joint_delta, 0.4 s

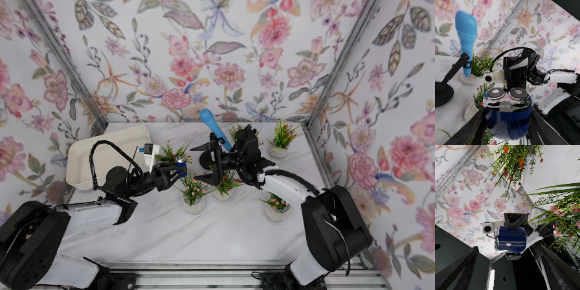R joints 25 95 59 17 -62 113, 316 10 248, 3 99 -15, -64 -10 -76, 94. L joints -21 88 28 70 48 -49, 302 56 244, 35 -93 11, -73 -20 65, 56. Camera -58 -59 794, 64 0 -77, -1 -100 0

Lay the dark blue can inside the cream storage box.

R496482484504487503501 L500500500500500500459
